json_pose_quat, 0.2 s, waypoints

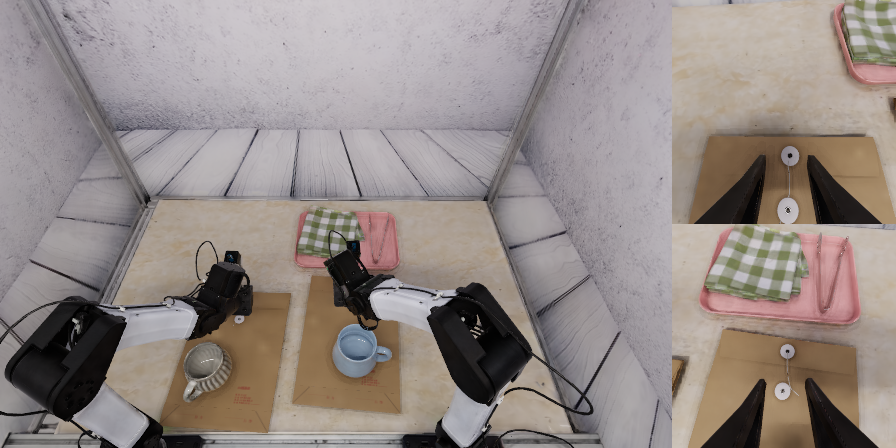R 360 -113 78, 64 1 -77, 5 -100 3, 39. L 356 177 55, 69 -4 -72, -6 -100 0, 40. Camera -149 -67 880, 67 0 -74, 0 -100 0
{"right": {"position": [0.360, -0.113, 0.078], "rotation": [0.004, 0.940, 0.027, 0.340], "gripper": 0.039}, "left": {"position": [0.356, 0.177, 0.055], "rotation": [0.011, 0.927, -0.028, 0.373], "gripper": 0.040}}

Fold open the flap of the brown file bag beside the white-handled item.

{"right": {"position": [0.380, -0.118, 0.078], "rotation": [0.013, 0.931, -0.012, 0.366], "gripper": 0.040}, "left": {"position": [0.357, 0.177, 0.055], "rotation": [0.015, 0.927, -0.025, 0.375]}}
